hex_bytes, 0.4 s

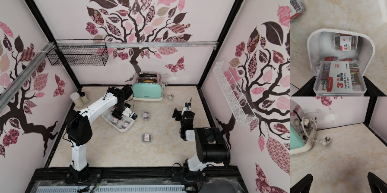R 263 788 522, 11 35 93, 98 8 -15, 93. L -162 758 471, -5 99 10, -50 6 -86, 68. Camera 899, -1 77 64, 100 1 0

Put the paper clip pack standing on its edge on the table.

800800800800800800000D108907FF948CF45F965B
